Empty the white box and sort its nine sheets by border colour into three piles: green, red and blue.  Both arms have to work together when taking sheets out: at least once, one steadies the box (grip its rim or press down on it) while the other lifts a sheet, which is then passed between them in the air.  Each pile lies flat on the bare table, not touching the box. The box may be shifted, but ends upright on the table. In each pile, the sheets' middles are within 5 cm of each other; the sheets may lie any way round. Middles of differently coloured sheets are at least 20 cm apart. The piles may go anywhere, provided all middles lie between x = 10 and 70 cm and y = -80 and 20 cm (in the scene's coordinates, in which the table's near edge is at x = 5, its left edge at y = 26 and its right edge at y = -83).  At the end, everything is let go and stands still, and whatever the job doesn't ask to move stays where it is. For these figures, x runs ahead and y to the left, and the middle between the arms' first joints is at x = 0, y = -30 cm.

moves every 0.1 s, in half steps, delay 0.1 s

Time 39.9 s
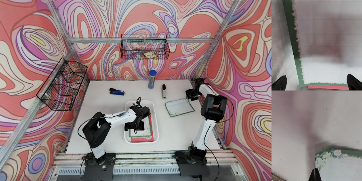C550 R615710400490596527525529408001 L494709327493600499600507504091

R499522513 L494528504
R500518511 L494526504
R501512509 L494528504
R501508507 L494530504
R500506504 L493530501
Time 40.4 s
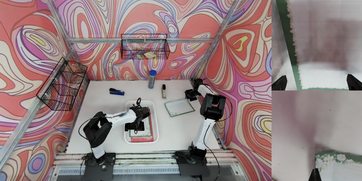C550 R615713401490596527525529408001 L494712327493600500600507504091

R500504504 L493524501
R501504503 L495520502
R501506503 L494516504
R502506501 L493516501
R501506498 L493516501
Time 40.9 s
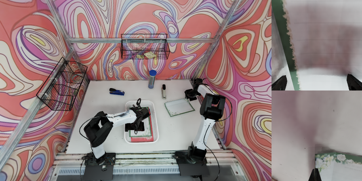C550 R615713402490595528525530408001 L494713327493600500600507504091

R502504496 L493516501
R502502496 L493514501
R500502496 L493512501
R500502496 L491512501
R500502496 L492512499
